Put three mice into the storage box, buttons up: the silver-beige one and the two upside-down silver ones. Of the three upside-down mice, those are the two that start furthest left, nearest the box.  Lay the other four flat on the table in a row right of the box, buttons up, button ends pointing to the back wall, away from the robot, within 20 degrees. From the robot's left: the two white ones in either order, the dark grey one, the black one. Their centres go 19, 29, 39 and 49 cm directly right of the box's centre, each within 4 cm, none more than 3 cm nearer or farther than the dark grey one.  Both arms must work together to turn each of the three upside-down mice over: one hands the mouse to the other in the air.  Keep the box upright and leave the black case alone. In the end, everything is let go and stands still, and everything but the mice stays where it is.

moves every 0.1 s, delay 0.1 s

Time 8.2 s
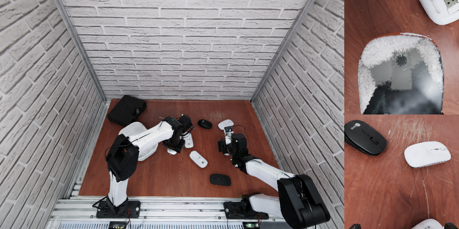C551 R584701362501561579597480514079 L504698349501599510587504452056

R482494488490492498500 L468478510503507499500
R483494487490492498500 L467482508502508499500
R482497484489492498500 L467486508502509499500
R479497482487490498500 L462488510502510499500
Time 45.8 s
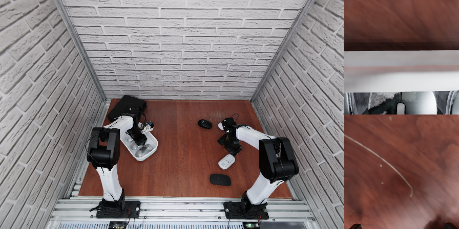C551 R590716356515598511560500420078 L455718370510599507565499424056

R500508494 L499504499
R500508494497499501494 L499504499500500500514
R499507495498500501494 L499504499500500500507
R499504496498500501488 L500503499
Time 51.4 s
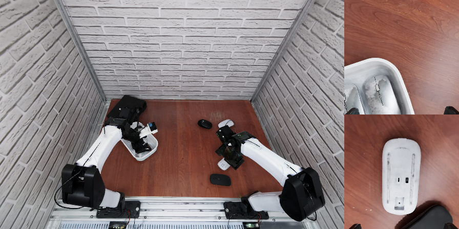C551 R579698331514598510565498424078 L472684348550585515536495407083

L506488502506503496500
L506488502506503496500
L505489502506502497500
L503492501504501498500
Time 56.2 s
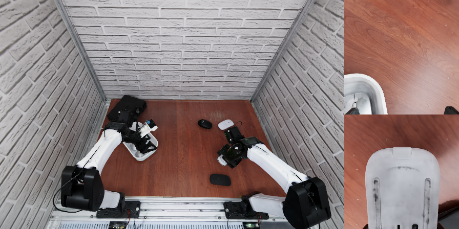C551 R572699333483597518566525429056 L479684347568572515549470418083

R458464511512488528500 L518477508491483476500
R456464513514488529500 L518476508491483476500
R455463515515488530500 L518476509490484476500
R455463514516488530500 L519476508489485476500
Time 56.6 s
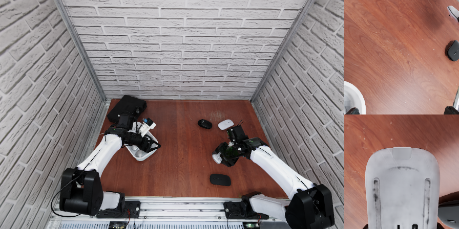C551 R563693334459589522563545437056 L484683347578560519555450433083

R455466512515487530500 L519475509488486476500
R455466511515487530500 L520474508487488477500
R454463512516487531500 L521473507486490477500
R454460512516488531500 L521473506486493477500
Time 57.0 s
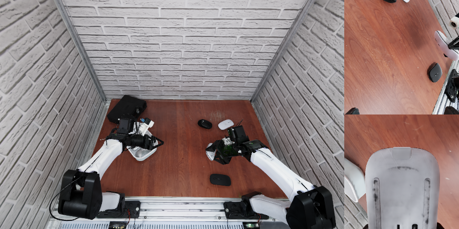C551 R553689337437574524555564446056 L488681348585548522552429452083

R453458511516487532500 L521474506485494477500
R453457511516487532500 L521474505483496478500
R453457511516487532500 L521476505482498479500
R454458510516487532500 L520478505481500479500
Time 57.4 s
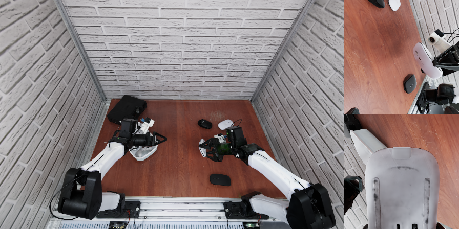C551 R542685339419553524540581457056 L494678349592535520539413471083

R457456509516487531500 L519481504481502480500
R468459507515489525500 L514482502487502485500
R472457506515490523500 L514481502489503486500
R474458503515491521500 L513480501490503487500
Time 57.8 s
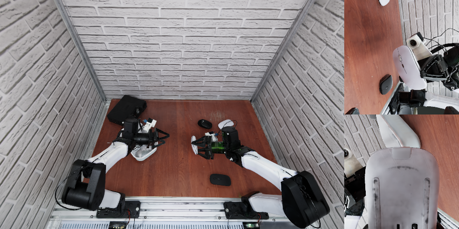C551 R533681342408533521524590464056 L498677350596524514526404490083

R475463501514490520500 L513483501490504487500
R478467500513491518500 L512484501489504487500
R482468500512492516500 L511484500491503488500
R484468498512493515500 L511483500492503489500
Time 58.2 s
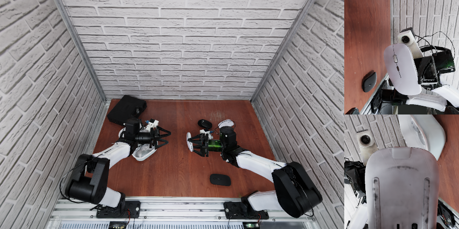C551 R527678344404520518514594469056 L501676350598516509515401504083

R486469497512493513500 L510482500494503490500
R488473496511494512500 L510482501494503490500
R489475495510494511500 L510483500493503489500
R491478495509495509500 L509485499494503490500
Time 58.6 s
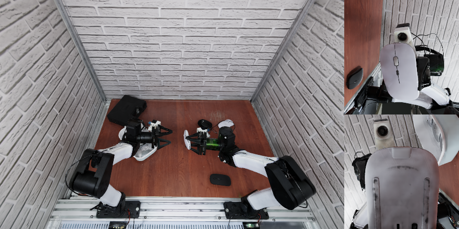C551 R524675345402511516506596473056 L504674350599508506507401515083

R494479494509495507500 L507485499497502491500
R496481494508496505500 L504483499501501494500
R496483494508496504500 L503484499503501495500
R496484494507496504500 L502487499504501497500
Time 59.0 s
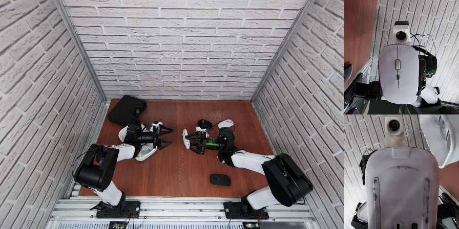C551 R523674345402509516504597474056 L505673350600503505502402522083

R496484494507496504500 L502489499504501497500
R497485495506497504500 L502492499504501498500
R498488497505498503500 L502493500503501499500
R499491499504499502500 L501496500
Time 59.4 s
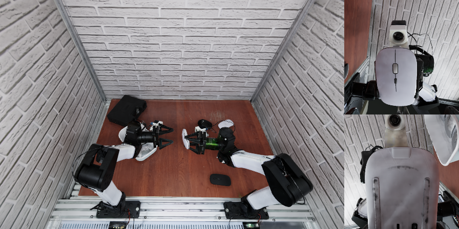C551 R522672344401505513502598478056 L505671350600501504501402520083

R500494500 L501497501
R500496501 L501497501
R500497501 L500497501
R500497501 L500497502
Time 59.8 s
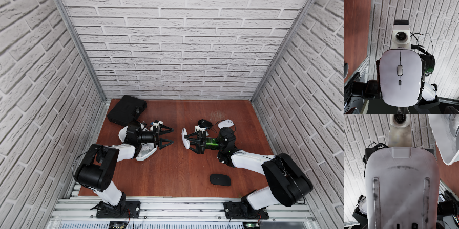C551 R522671343401504512502598480056 L506671350600501504501402520083

R500498501 L500497502
R500498501 L500498501
R500498501
R500498501
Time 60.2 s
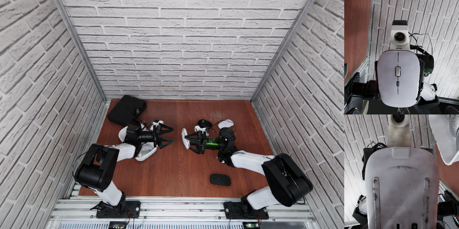C551 R522671343401504512502598480056 L506671350600501504501402519083

R500498501
R500498501
hold
hold
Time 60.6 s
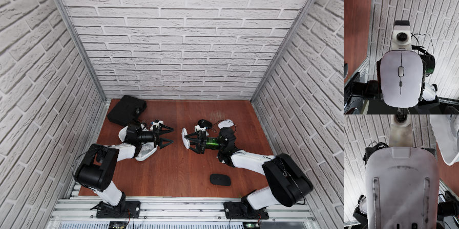C551 R522670344401504513501598481056 L506671350600501504501402519083

hold
hold
L511498501
L523498501
L536498502
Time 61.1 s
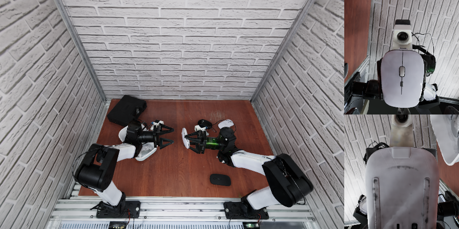C551 R522670344401504513501598481056 L507671349600501503501402519083

L542501506500498500500
L529507509498496501500
L519510511498495501500
L514509511498495501500
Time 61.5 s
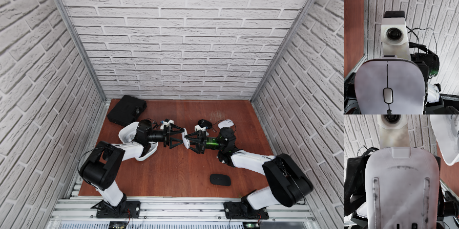C551 R522670344401504513501598481056 L519668348600501500501401516083

L510508510498496501500
L507507508498497501500
L503508506498497501500
L502508506498497501500
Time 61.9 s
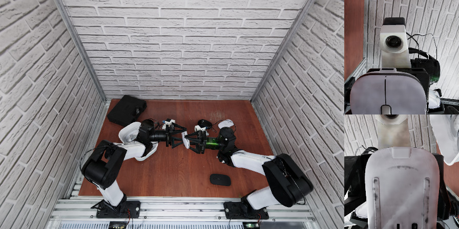C551 R522670344401504512501598481056 L521669349600501502500401516083

L502508505498498501494
L502508504498499501494
L502507503498499501488
L501504502499499501488
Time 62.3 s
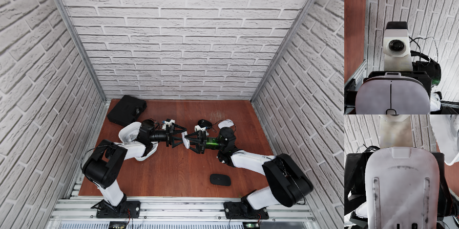C551 R522670344401504512502598481056 L521670350600502503501402518074

L501501501500500500488
L500500501500500500488
L500499500500500500488
L500499500501500500488
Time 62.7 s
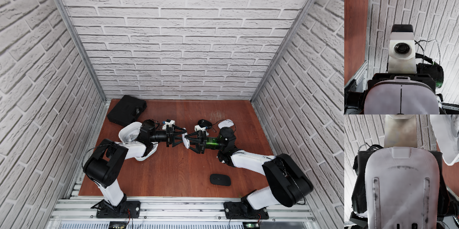C551 R522670344401504513501598481056 L522671351600502504501402518057

L500498500501500499488
L500498500501500499494
L500498500501500499494
R500501500499500500523 L500498500501500499494
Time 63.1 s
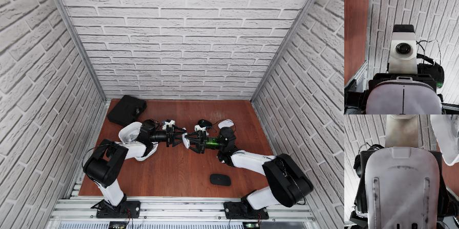C551 R522670344401504513501598481056 L522671351600502504501402518056

R500501500499500500523 L500498500501500499504
R500501500499500500515
hold
hold
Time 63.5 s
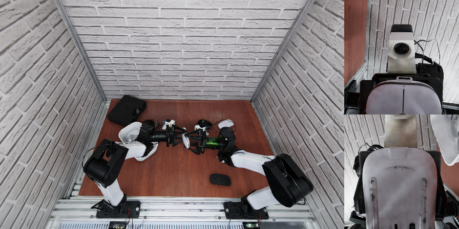C551 R522670344401504513501598481078 L522671351600502504501401517056

hold
R512501499 L488501500499500501500
R523501498499500499500 L476502499499500502500
R533505502497502495500 L473506500499501507500
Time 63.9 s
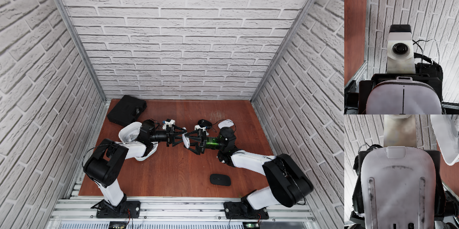C551 R524669344401503513501598482078 L521671351600501504501401517056

R538511507494504490500 L472509500500502511500
R535519510491504486500 L480510497501504514500
R531523513489504484500 L485511497501505516500
R529525515488505482500 L487514498501505518500
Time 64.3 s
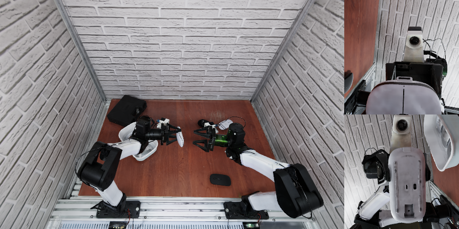C551 R535669349403513521508597479078 L514673354599512505511402516056

R530528515487506481500 L486518498500505519500
R532531517485508479500 L486521498499505522500
R534534520484510477500 L485525499498504525500
R535539522482511476500 L485531500497504528500
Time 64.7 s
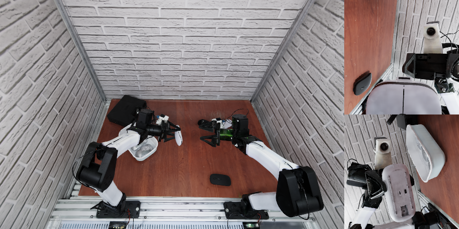C551 R543670356408528527521594473078 L512674357596527503527404511056

R536542521481511475500 L483539499496504531500
R537542520481511475500 L483542497495504532500
R538539520482511475500 L482539496495504532500
R539538520482512475500 L483536495496505532500
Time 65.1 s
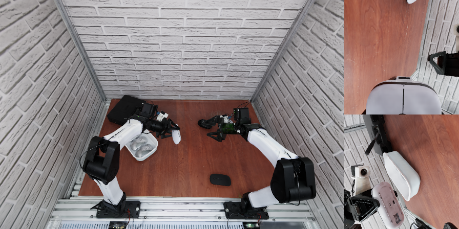C551 R554676367423554534538582457078 L509682363583555503555417509056

R539536520482512475500 L484533495496505532500
R540536519482512475500 L483532495496505533500
R540535519482512475500 L482532496496504533500
R542536518482513475500 L481533496496504533500
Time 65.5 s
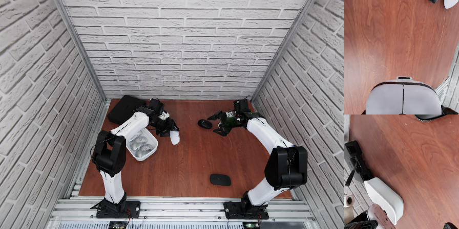C551 R563681377441573536549567444078 L508689367564577502577436505056

R542536518482513476500 L479533496496503533500
R543535517481513476500 L478535496495503533500
R544535517481514476500 L478535496496503533500
R544534516481515476500 L478539496496503534500
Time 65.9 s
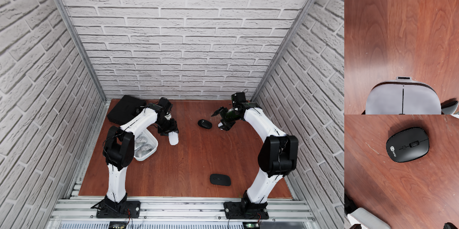C551 R572685386461585534555552434078 L506697370543590502590457503056

R544534514481515475500 L477542495496503534500
R544533512480515476500 L478544493496503531500
R541532509481514477500 L478543491495502526500
R535530501482512481500 L479534490495501521500
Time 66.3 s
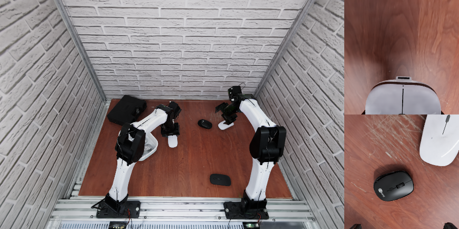C551 R582690398487595529555532422078 L505711372515599501599485499056

R532528495483511484500 L482523491496500515500
R528526493484510486500 L485514492497500511500
R525524494485509487500 L488510491497500509500
R523523493486508489500 L488510490496500508500
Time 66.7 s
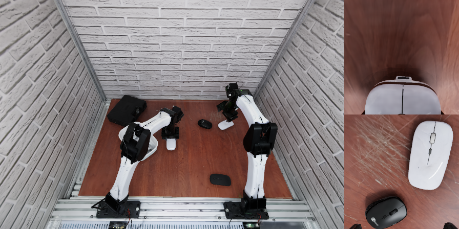C551 R588692403501597524551520417078 L503717372506600502600494498056

R520523490486506491500 L489511488495500507500
R518522488487506492500 L489510488494499507500
R517521488487505492500 L489508487494499506500
R517521489488505492500 L489507487494499506500
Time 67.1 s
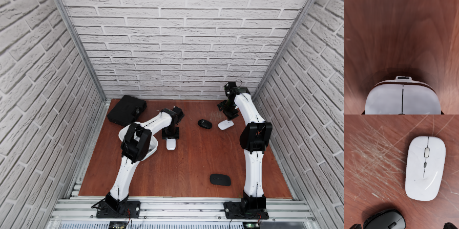C551 R590693404507598521549514414078 L503718372504600503600496498056

R516522490488505493500 L489506487494499505500
R515522488488505494500 L489506487494499505500
R515522488488505494500 L489506487494499505500
R513521486488504495500 L490506488494499505500
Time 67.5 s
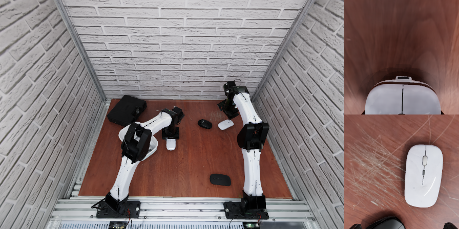C551 R592694406511598519548512413078 L503718372504600503600496498056

R512520485489503495500 L491505489495500505500
R511519484489503496500 L493505491496500504500
R510519485490503497500 L495503494497500502500
R510519485490503497500 L497502496
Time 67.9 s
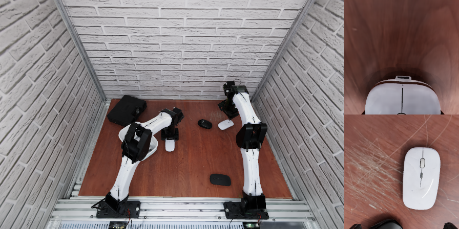C551 R593694406513598517547509412078 L501719370500600499600500499056

R510519487491502497500 L499502497
R508518488491502497500
R506516491493501498500
R502509494496501499500
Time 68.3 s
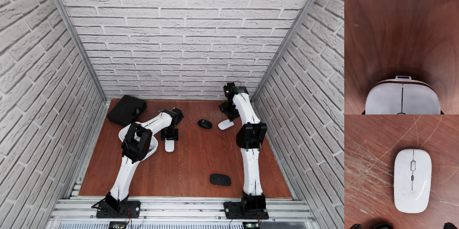C551 R595699404516598510546502411078 L500719370500600498600500499056

hold
R500496500
R499494501
R499494501
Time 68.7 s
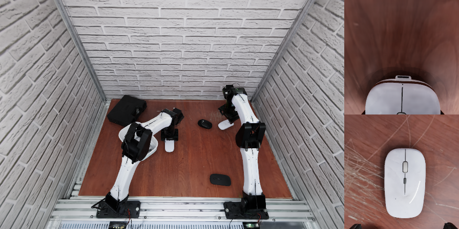C551 R595700403516598508545500411078 L500719370500600498600500499056

R499493502
R499493502
R499493502
R499493502
R499493502
R499494501
R501498502
R502503502
R505520503501501500500
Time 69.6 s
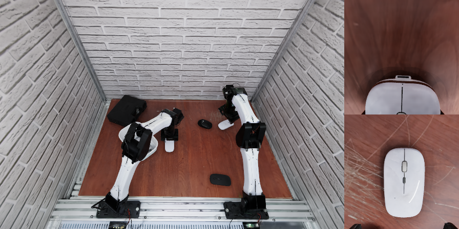C551 R595700402516598509545500411078 L500719370500600498600500499056

R508535505
R508532507
R508530511502501501500
R506527513502501501500
